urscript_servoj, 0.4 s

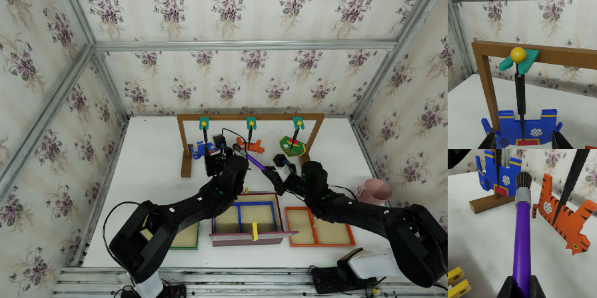R joints 23 80 29 31 -18 -12, 343 -102 158, 71 63 -30, 69 -72 11, 15. L joints -47 100 60 25 -61 -12, 405 81 232, 96 25 -11, 25 -97 -2, 46. Camera -109 95 891, 61 -6 -79, -10 -99 0
servoj([0.4073, 1.3989, 0.5102, 0.5484, -0.3098, -0.2057]) # right
rq_move(216) # right
servoj([-0.8192, 1.7489, 1.0441, 0.4328, -1.0674, -0.2134]) # left
rq_move(134) # left

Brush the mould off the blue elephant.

servoj([0.4073, 1.3984, 0.5111, 0.5484, -0.3098, -0.2057]) # right
rq_move(255) # right
servoj([-0.7194, 1.7991, 1.3117, -0.0894, -0.9064, -0.4535]) # left
rq_move(133) # left
